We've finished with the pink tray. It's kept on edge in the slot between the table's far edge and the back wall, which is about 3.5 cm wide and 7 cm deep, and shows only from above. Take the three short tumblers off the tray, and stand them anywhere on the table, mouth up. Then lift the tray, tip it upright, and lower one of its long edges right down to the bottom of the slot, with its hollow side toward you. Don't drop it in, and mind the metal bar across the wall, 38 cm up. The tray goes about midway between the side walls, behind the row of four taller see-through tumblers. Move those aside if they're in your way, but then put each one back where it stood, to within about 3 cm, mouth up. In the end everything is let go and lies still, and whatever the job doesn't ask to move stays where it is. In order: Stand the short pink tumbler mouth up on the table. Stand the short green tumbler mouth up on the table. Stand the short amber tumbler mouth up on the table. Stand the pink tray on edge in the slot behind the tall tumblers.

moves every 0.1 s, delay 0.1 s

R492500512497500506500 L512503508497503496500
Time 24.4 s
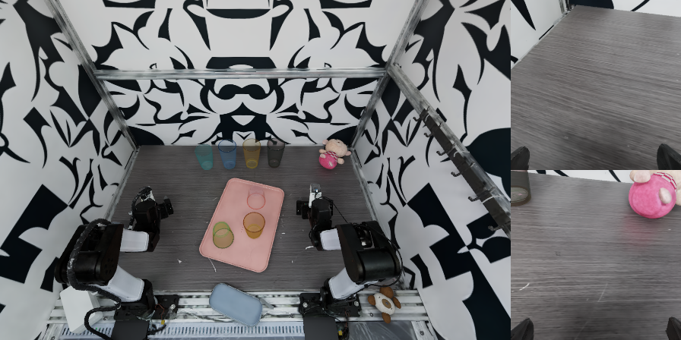C552 R564712375510544589599487496090 L399712373469542585594504533091

R483500523494500512500 L524505516494506491500
R467496541488501524500 L549506528487511482500
R452495549482502533500 L568506534482514476500
R444495544474505538500 L583506523474514471500
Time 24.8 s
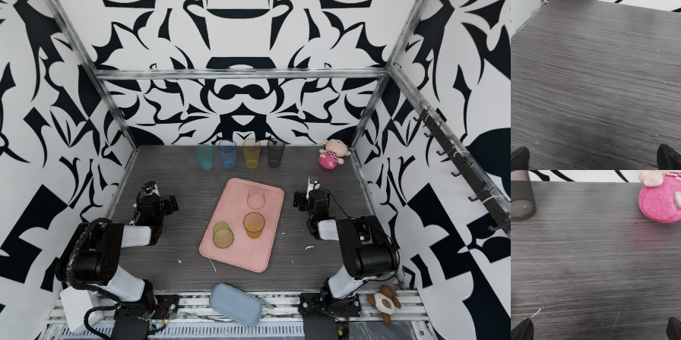C552 R560709385505549587600499495090 L407711379479549585597497525091

R442500532468507540500 L588511506467512470500
R444502513462510539500 L587509483460509471500
R445503501458512538500 L583505468456506473500
R447497487455516535500 L576496451454503477500
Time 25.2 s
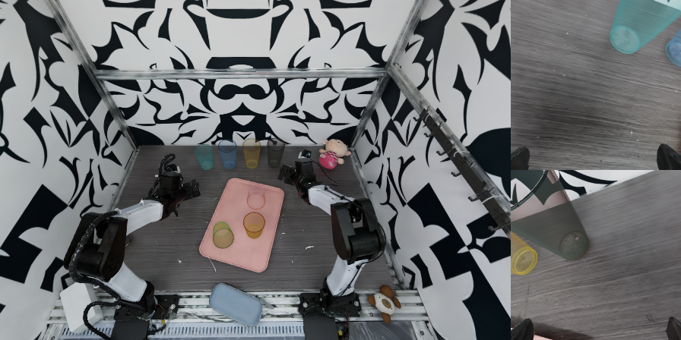C552 R542700403487564576593534487090 L436707387509569571596474513091

R448492478453518533500 L569490439452501480500
R452488464451521530500 L559483427452499484500
R455486455449523528500 L551479420451497488500
R460490444446525524500 L541473413451495492500
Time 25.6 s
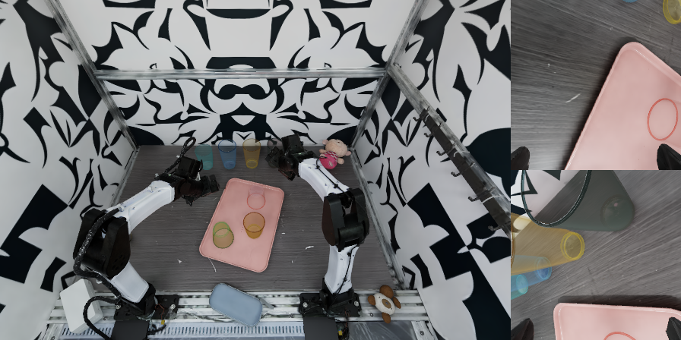C552 R525691404472579554573554459090 L459699375529586541589460520091

R463492437445527520500 L534469410452494496500
R466510434443528515500 L523474409452493501500
R467524435442529512500 L516479410452492505500
R474536444448525507500 L506503427456493509500
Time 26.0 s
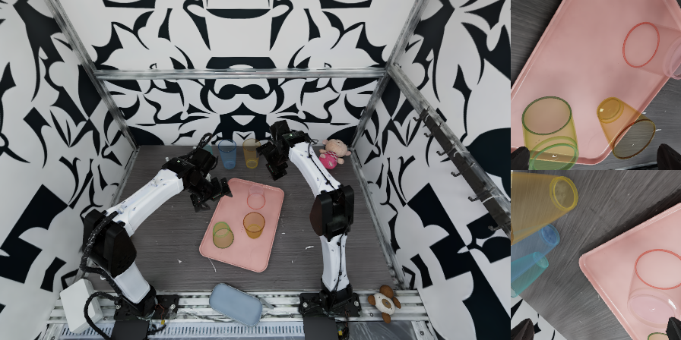C552 R512685394462589526548543423090 L473687355535593507586465536091

R480540454455522503500 L499521443461493512500
R489526467469515501500 L493528461470495512500
R495511477481509500500 L493526474478496510500
R498501484489505501500 L495513480486498507500
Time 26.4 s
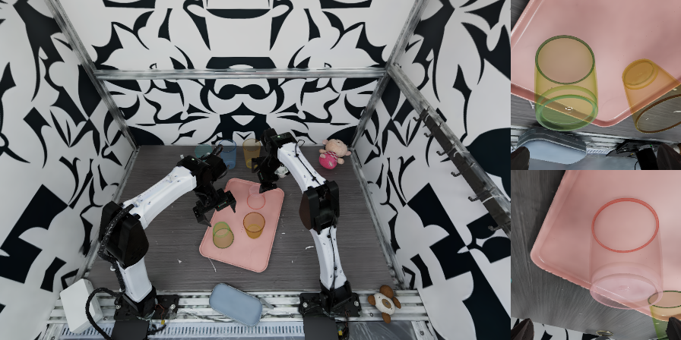C552 R506696384460592499529512405090 L475692342528594479586485548091

R498498488493502501500 L495506483490499505500
R498498489494501500500 L496503484491499504500
R499499489494501500500 L495503484491499504500
R499499491495500500500 L495503485492499504500
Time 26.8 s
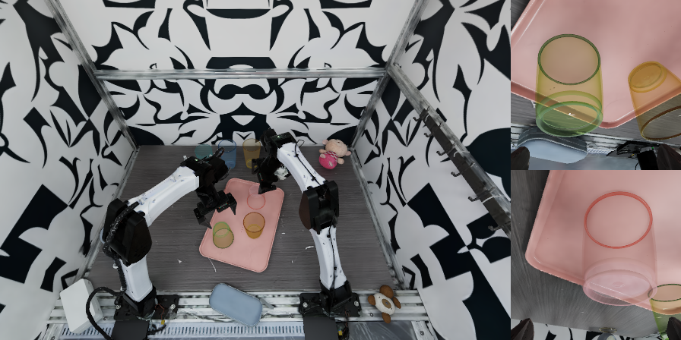C552 R506695383459591497526509404090 L475694342527594477586488550091

R499502493496500500500 L495503485492500504500
R499502496 L496503486493500504500
R499503498 L497502489494500503500
R500503499 L498501493496500501500
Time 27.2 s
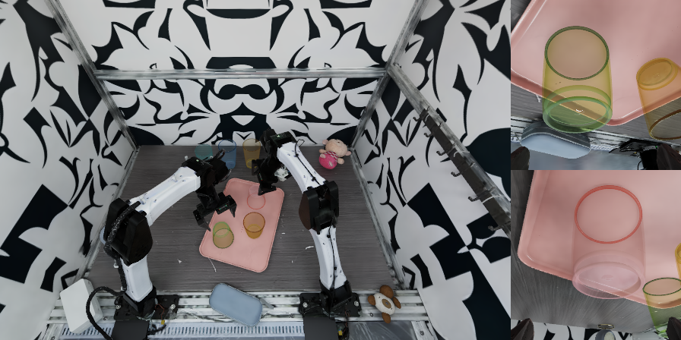C552 R505695381459591494526506404090 L474695339524593472586492550091

R500503500 L498500497
R500503500
R501503500
R500502500 L500500502
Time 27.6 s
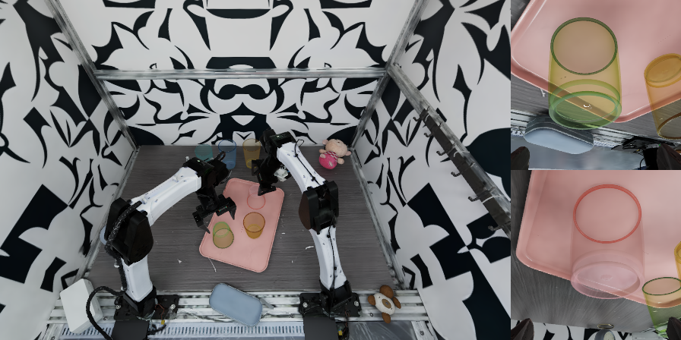C552 R505695380459591494526505404090 L474695337523592470586495550091

R500502500 L500500502
R501502500
R501502500
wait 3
R499508500499500499500 L500509500500500501500
R498517500498500499500 L500518500499500501500
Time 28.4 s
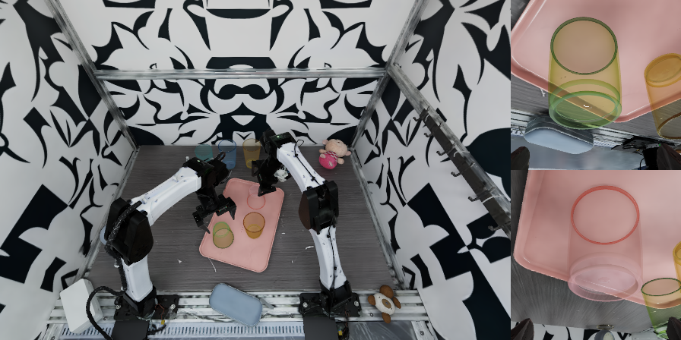C552 R505696380459591493526505404090 L474695337523592469586495550091

R497533500496500498500 L499534500497500502500
R497545500496500498500 L500546501497500503500
R498542501497500498500 L501544502
R498534503 L502536504500500501500
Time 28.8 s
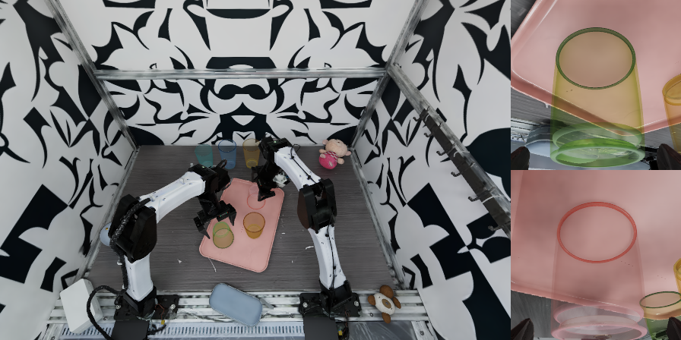C552 R505706379461591488526498404090 L472706335520591464586501551091

R497516506 L503519507
R497505506 L503508507503500498500
R498499506503500501489 L502503504502500499490
R499498503501500500489 L501501502501500499490
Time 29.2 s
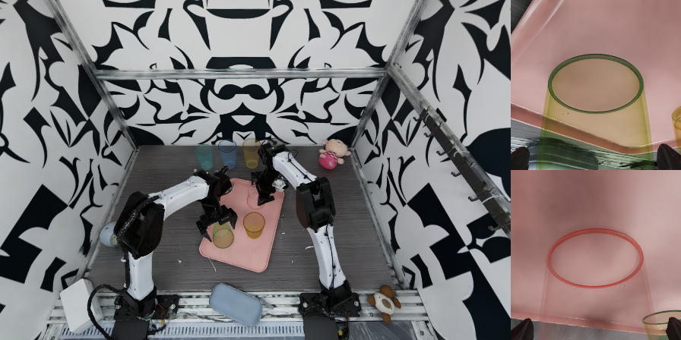C552 R505713379462591487526498404088 L473712336519591464586502551088

R499499502501500500482 L501501501501500500482
R500499501500500500488 L500501501501500500487
R500499501500500500460 L500501501501500500460
R499499501500500500460 L500501501501500500460
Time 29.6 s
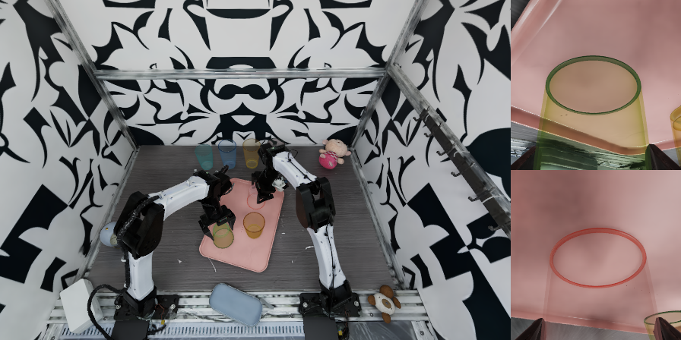C552 R505713379462591488526498404072 L473713336520591464586501551074

R499486502501500500460 L500488501501500500460
R499474503501500500460 L500476502501500500460
R501455503504499501490 L498457511506501497490
R504443501506498501490 L496440520511502495490
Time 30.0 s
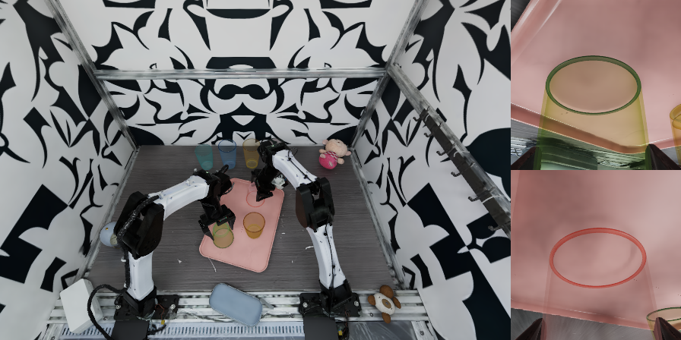C552 R504709381461591490527500404072 L473711337520591464586501550073

R514453508515492501490 L487441538524506491490
R522464518525487501490 L478447554534508489490
R533480529535481498490 L469468567542510490490
R540485542545477497490 L469486580547511492490
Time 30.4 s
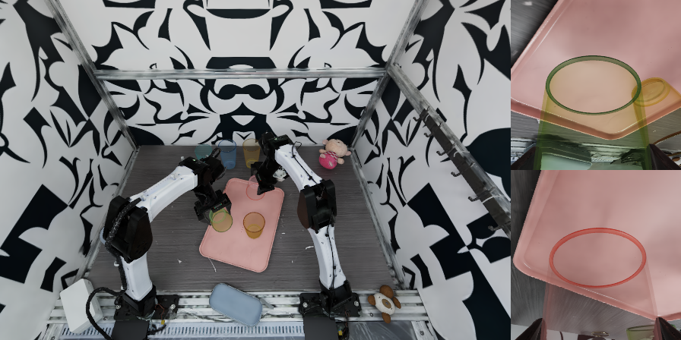C552 R506700383460592496534510406072 L470697348528594482587483546073

R544486551552475494490 L466501585550512497490
R544486553555474491490 L464503590554512500490
R544482550557474487490 L458494591558511505490
R545477548558474484490 L452480592563510508490
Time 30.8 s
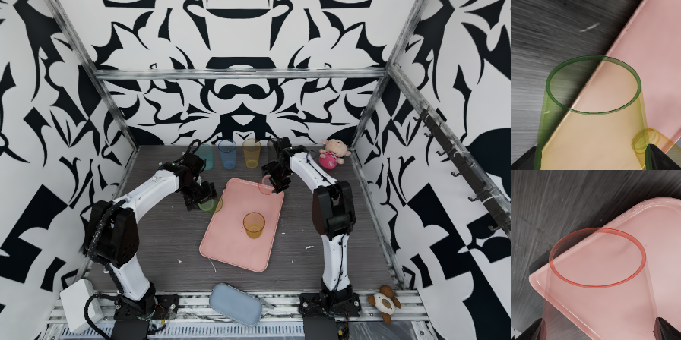C552 R520706389464591519554537425072 L457704366531594514589466530073

R548471542559476480490 L445466587565508513490
R551465539559477477490 L439457582566506517490
R557464531559481471490 L435453567564503522490
R562464526558485467490 L433451555562500525490
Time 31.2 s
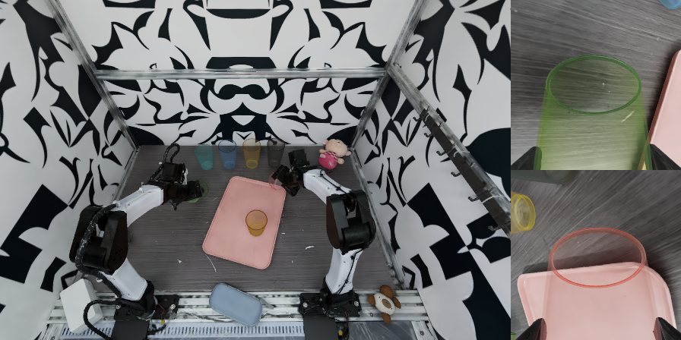C552 R533707392467582547576552461072 L439710382524582552594467509073

R565463514555489462490 L437455534557498526490
R566461505553492459490 L441457520554496526490
R563463496549495458490 L453457510546496523490
R557462491548496459490 L461457505538495520490
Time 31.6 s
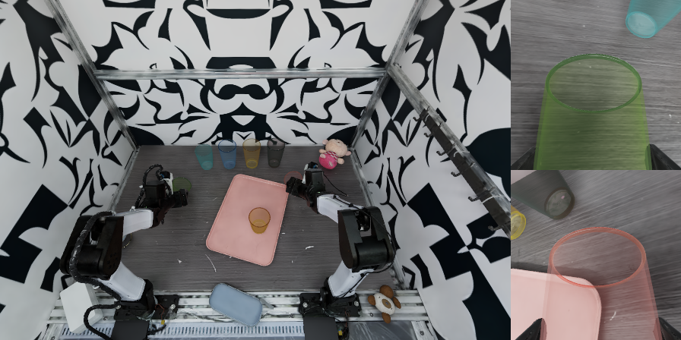C552 R550710388482567572593535491072 L421714383509561579599485500073

R541462499542497468490 L474453511530495514490
R529464506536499476490 L483451517525496510490
R517458515530500485490 L490451521522498507490
R511460516524501490490 L492455520519498505490
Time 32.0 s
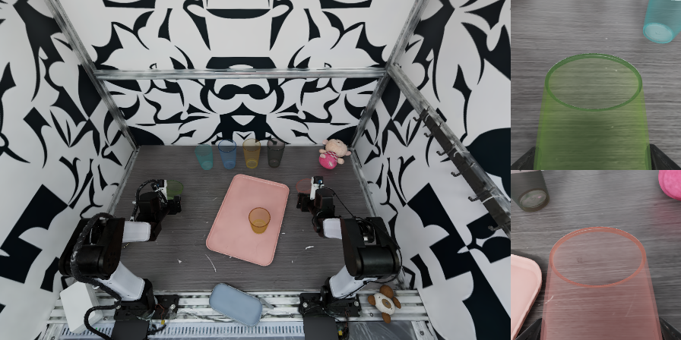C552 R561712382494552585600508502072 L414714381502550587600496500073

R509464514519502494490 L493459517517498504490
R509468511515502496490 L493461516516498503490
R508474508513502498490 L494464515515498503490
R508476507511502498490 L496468513513498502490
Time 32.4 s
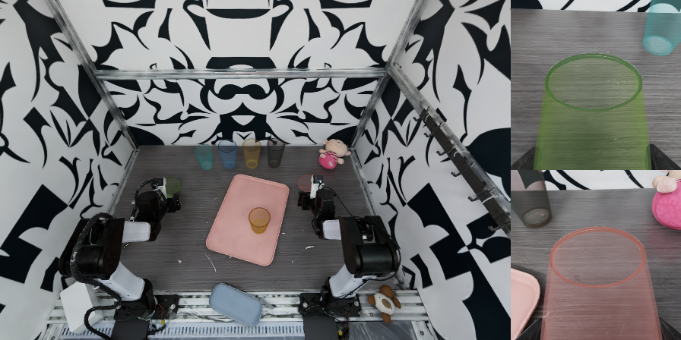C552 R562709384495545589600503504072 L413710383500545589600499500073

R507478506510502499490 L498475511510499501490
R504480506509502499490 L499482508507500500490
R502484504507501500490 L500489505504500500490
R501487503505501500490 L501496502
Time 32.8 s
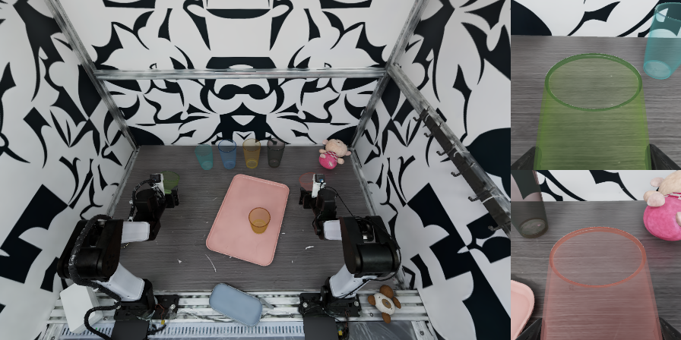C552 R564706385497540592600501503072 L412704385498536593600500502073

R500491502503500500490
R500494501
R499498500 L501502500
R499500500 L501502500
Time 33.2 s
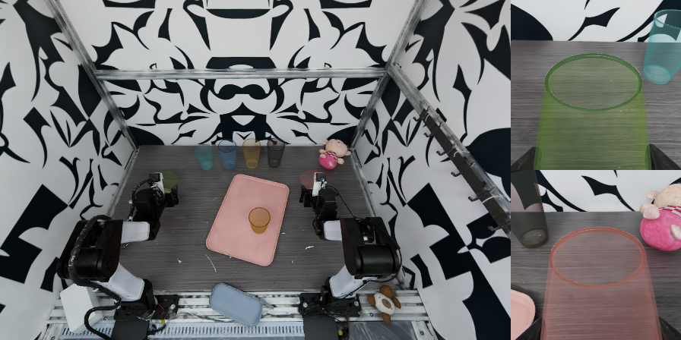C552 R564703385498536593600500502072 L412703386498535594600500502073

L501502499
L501502499
L501502499
L501502499
L500502499
L500502499
L500502499
L501502499
L500502499
L500502499
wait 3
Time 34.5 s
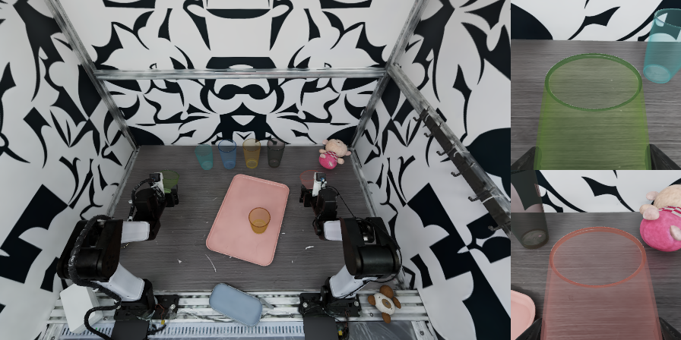C552 R564703385498536593600500502072 L412703386498536593600500502073

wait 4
R500504502 L500505501
R500508503 L500510501
R500518504 L500520502
R500527505 L499530502
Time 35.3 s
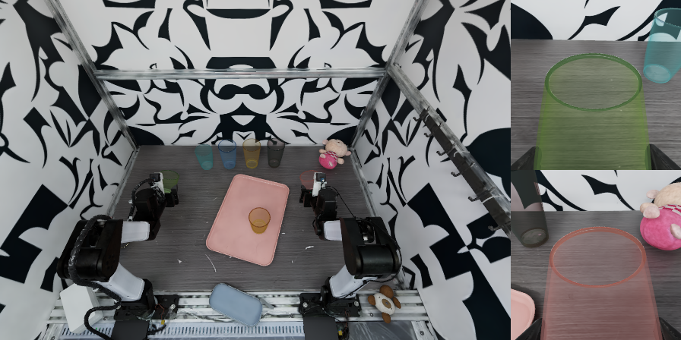C552 R564704386498536593600500502072 L412703386498535593600500502073

R500532505 L499536500
R500529503 L500534498
R500523502503500500490 L500527498
R499519501504500500490 L500522499504500500490
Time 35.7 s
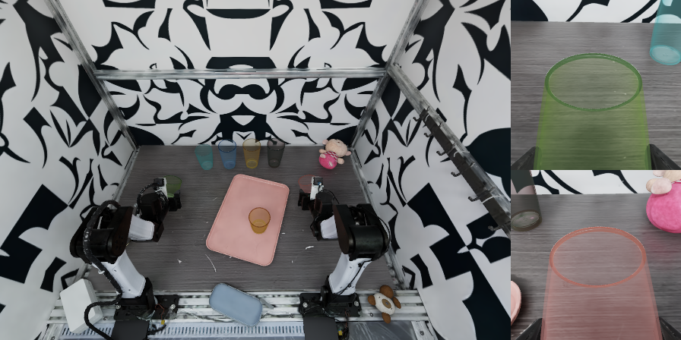C552 R564714387498539592600501502072 L412714386498539592600500502073

R500514501504500500490 L500516499504500500490
R500511500503500500490 L500513498503500500490
R501511497 L500510497
R500510496 L500510495
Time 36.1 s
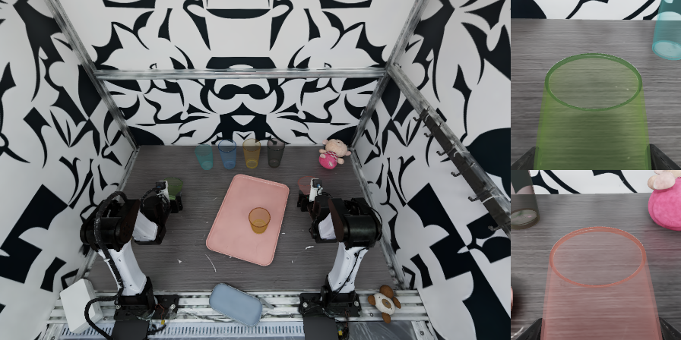C552 R564717388498536593600501502072 L412718387498535594600501502073

R500510496499500500518 L500509495499500499518
R500509496499500500518 L500509494499500499518
R500509496499500500516 L500510494499500499516
R500510495 L500511494
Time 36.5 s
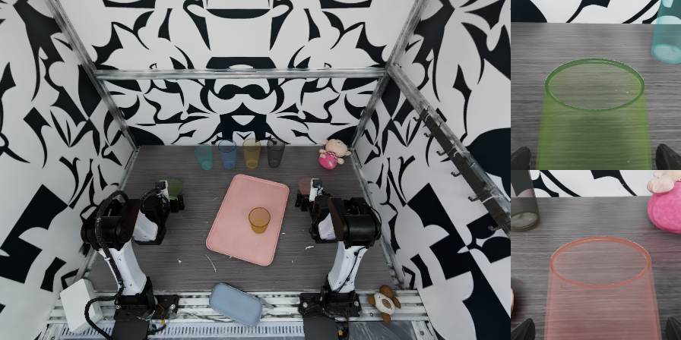C552 R564716388498534594600501502088 L412717387498534594600500502089

R500500497 L500501496
R500487500 L499487499
R500467503497500500500 L499466503497500500500
R500452506497500500500 L499450507496500500500
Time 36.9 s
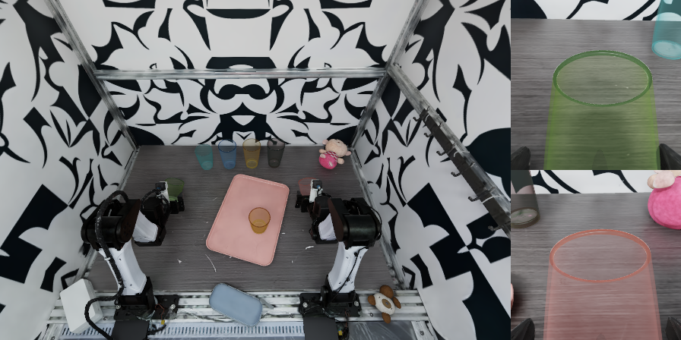C552 R564716387498535594600501502089 L412717386498535594600500502089

R500461517488500500500 L499457520489500500500
R499484524478500499500 L499478529479501499500
R499515526465500499500 L499506531467501499500
R499534520457500499500 L499522525459501499500
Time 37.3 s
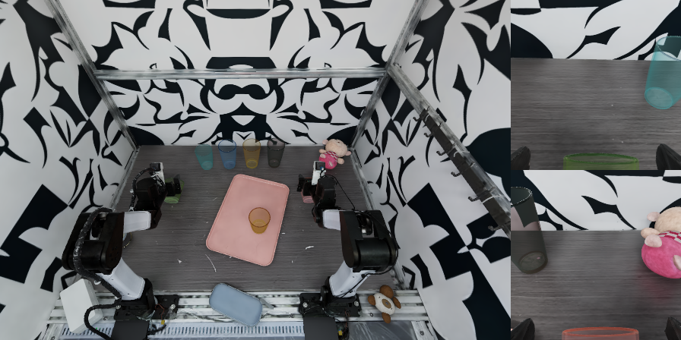C552 R564696397498535594600500502089 L412696397498534594600500502089

R500542510453500499500 L500529514455501499500
R500543499451500499500 L500530503454501499500
R500534484451500499500 L501523487453501499500
R500525474451500499500 L501515478454501498500
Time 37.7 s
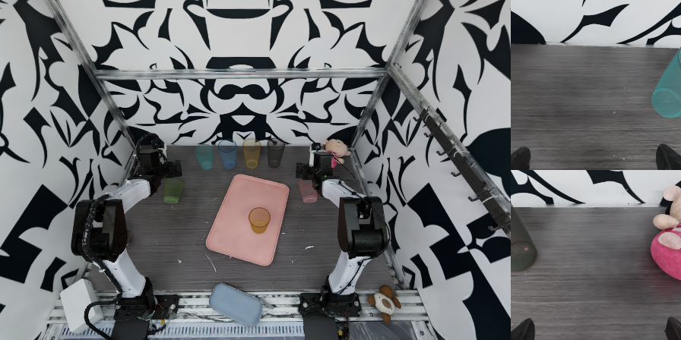C552 R563698409498564577600500502089 L412694410498560580600500502089

R501516460451500499500 L501508464454501498500
R501511450451500499500 L502504453453501498500
R501505436450500499500 L502506438450501498500
R501499428449500499500 L502507428449501498500
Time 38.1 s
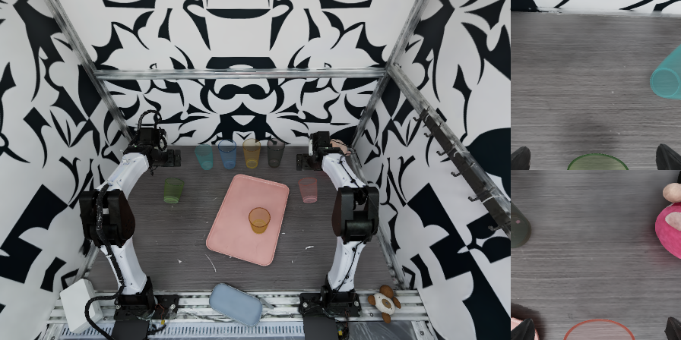C552 R564696408499586551600500502089 L412689411499582557600500503089

R502498426454500499500 L502516425451501498500
R502499428459500499500 L501521426454501498500
R501505438468500499500 L501520439465501499500
R501508453476500499500 L500513453475501499500
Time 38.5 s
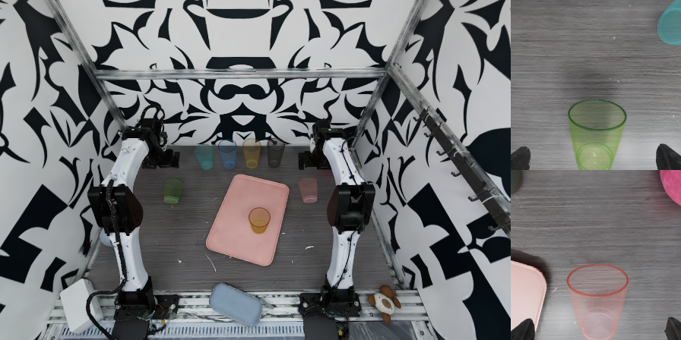C552 R564691397500597523600500501089 L413691399499597526600500503089

R501509465482500500500 L500505465483501499500
R500507474487500500500 L500502475488501499500
R500506479489500500500 L499501479490501499500
R500505482490500500500 L499502481491501499500
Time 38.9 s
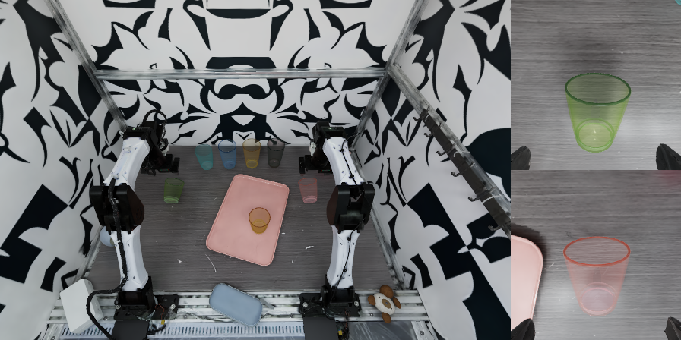C552 R564692391500599513600500501089 L413693394499599515600500503089

R500504484491500500500 L500502483492501500500
R500503488493500500500 L500502487493501500500
R500501490496500500500 L501501491495501500500
R500500494 L501501494497501500500
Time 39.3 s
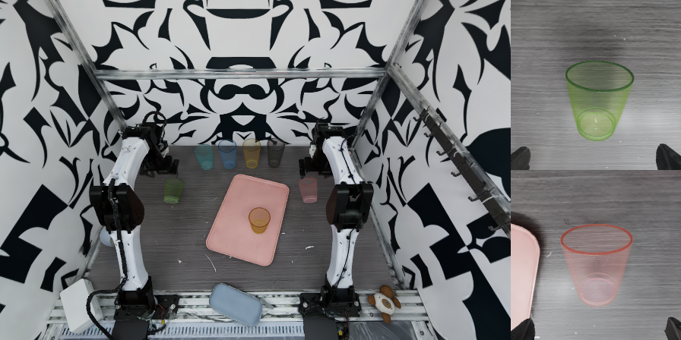C552 R564693389500600507600500501089 L412693391500600510600500502089

R499500497 L501501496
R500500498 L501501498
hold
hold
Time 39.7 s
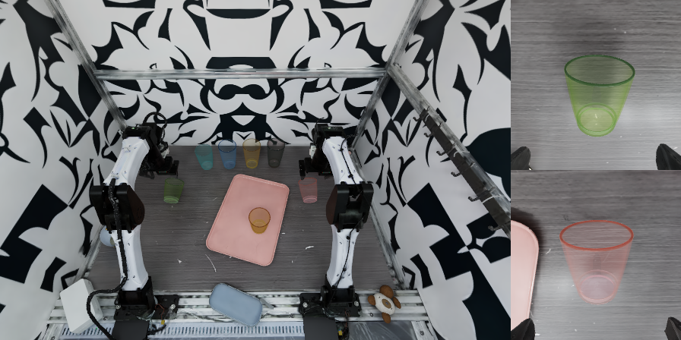C552 R564694388500600506600500501089 L412693389500600508600500502089

R500498500
R500497501
R500496501
R500496501 L500498501
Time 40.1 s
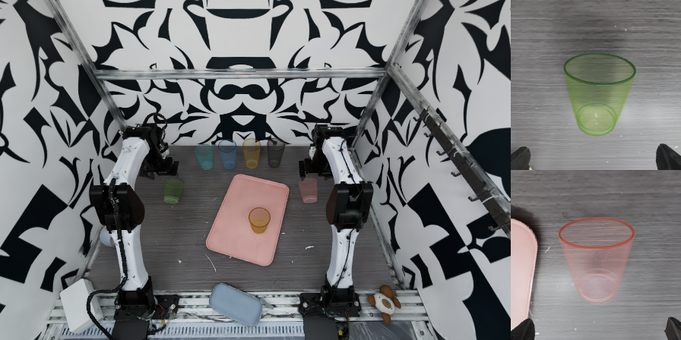C552 R564694387500600505600500501089 L412694389500600507600500502089

R500496500 L500497502
R500496500 L500497502
R500496500 L500497502
R500497500 L500497502
R500497500 L500497502
L500497501
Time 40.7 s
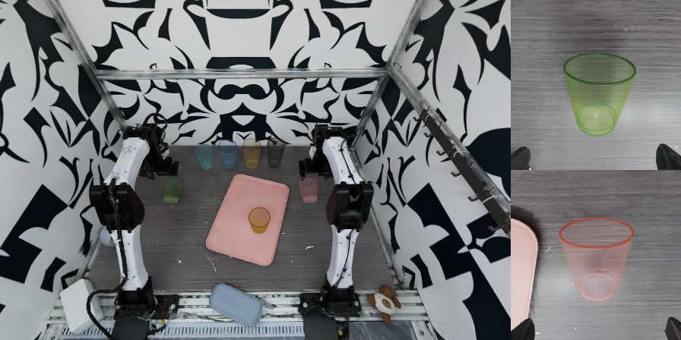C552 R564694387500600505600500501089 L412694389500600507600500502089

L500497501
L500498501
L500498501
L500498501
L500498500
L500498500
R499511506 L500508502499500500500
R498521512500502500500 L501517503498500500500
R498539513498502500500 L502536504495501500500
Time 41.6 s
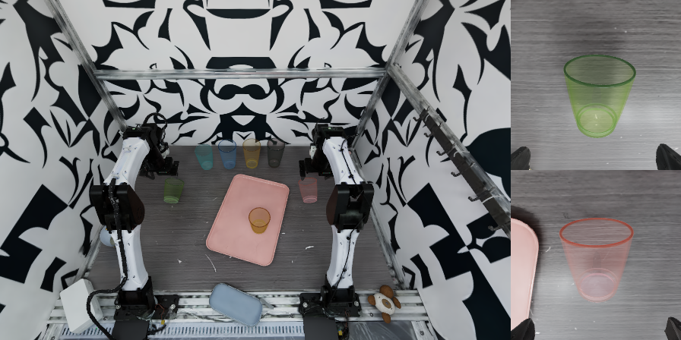C552 R564693387500600506600500501089 L412694390500600508600500501089

R498556514495502500500 L502555503491502500500
R498571510491501500500 L502570501489502500500
R498576507489501500500 L503578499488503500500
R498565504491501500500 L504569497489503500500
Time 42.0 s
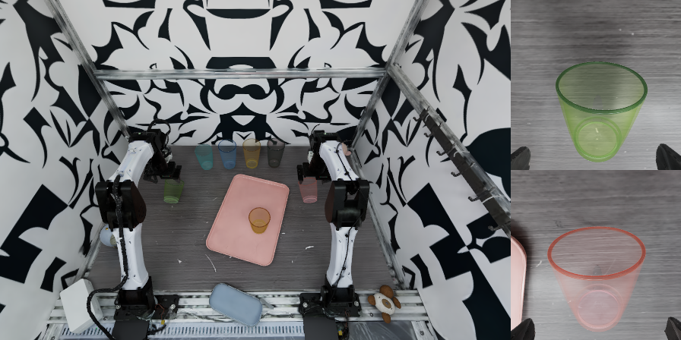C552 R564706389500600501600500500089 L412705390500600503600500501089

R498552503493501500500 L504555498492503500500
R498534504496501500500 L504536499495502500500
R498523503 L504525497496502500500
R499518501497500500491 L504519495496501500491
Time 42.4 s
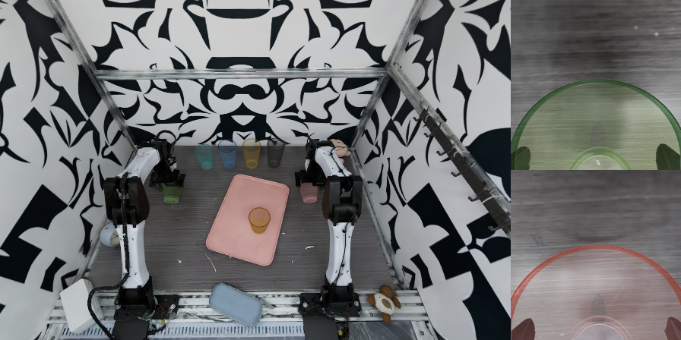C552 R564718390500600496600500500089 L412718391500600498600500499089

R499517500497500500491 L504518493495501500491
R499517499497500500482 L504518492494501500482
R499517499497500500487 L503517492494501500487
R499517498497500500460 L503516492494501500460
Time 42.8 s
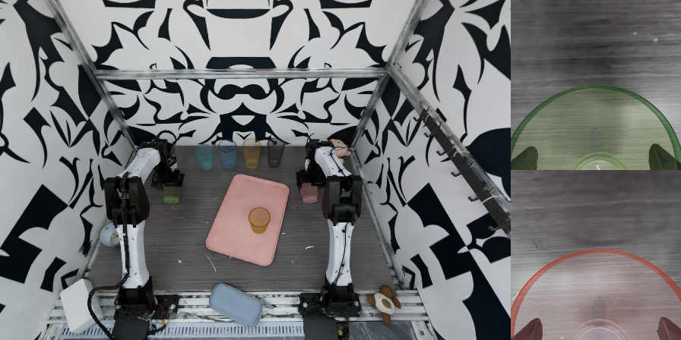C552 R564718390500600497600500500078 L412718391500600499600500499079

R499516498497500500460 L503516492494501500460
R499502498497500500460 L503502493495501500460
R499489499498500500490 L503488494496501500490
R498472509506500500490 L503472503504501500490
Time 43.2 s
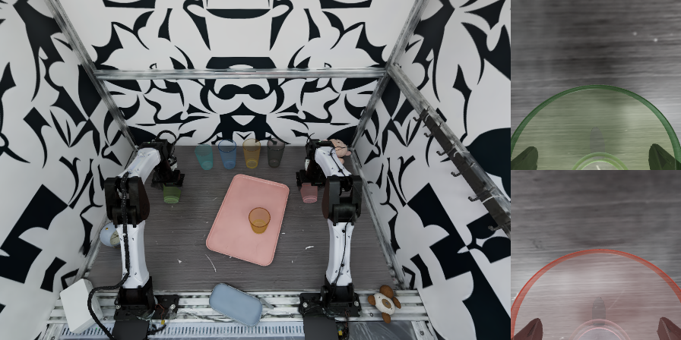C552 R564718390500600496600500500078 L413718391500600498600500499079

R497456519514500500490 L503456514512501500490
R495456538527499501490 L502457536526500500490
R493457556538499501490 L502455557538500500490
R492463565546498502490 L502461567546500500490
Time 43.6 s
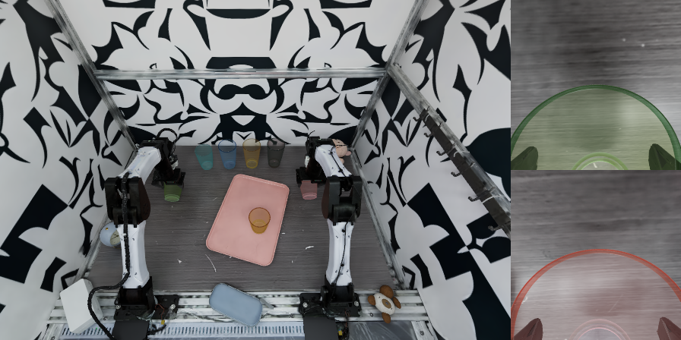C552 R564715395500600504600500500078 L414715394499600505600501498079

R491469571549498502490 L503469571549500500490
R491470569551498502490 L503472568550500499490
R491463569553498502490 L503466568552500499490
R491455563555498502490 L504456563555500499490
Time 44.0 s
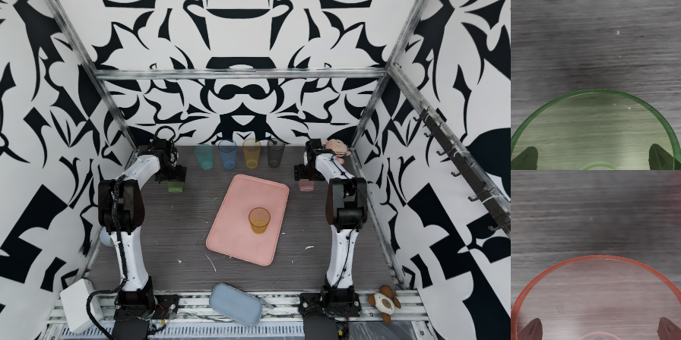C552 R563716406499593537600501501078 L414716406500593537600502497079

R491448557556497502490 L505450558556499498490
R491441543555497502490 L505444544555499498490
R491434534555498502490 L504438535554499498490
R492434518553498501490 L504438518552500497490
